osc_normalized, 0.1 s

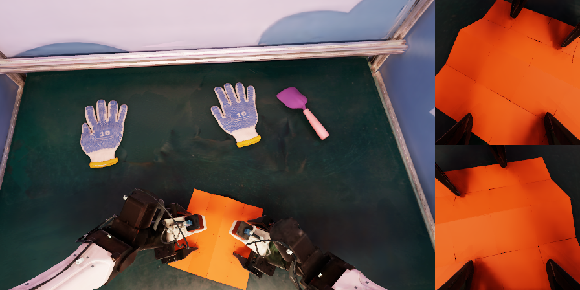R 211 -82 16, 34 60 -73, 86 -51 -1, 84. L 241 56 15, 10 -68 -73, -99 -14 0, 83. Camera 158 -6 760, 39 -3 -92, -6 -100 0

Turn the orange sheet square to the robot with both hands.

[0.046, -0.002, 0.000, 0.007, 0.001, 0.083, -0.69, -0.010, -0.003, 0.000, -0.003, 0.001, 0.078, -0.68]
